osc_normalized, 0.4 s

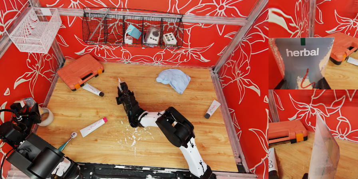R 444 113 116, 90 44 -9, 44 -90 1, 21. L 267 536 171, 98 18 -10, 18 -98 0, 39. Camera -85 25 883, 56 1 -83, 5 -100 3

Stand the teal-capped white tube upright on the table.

[-0.009, 0.005, -0.061, 0.001, 0.000, 0.004, 0.88, -0.001, 0.004, -0.087, -0.002, 0.000, 0.005, 0.89]
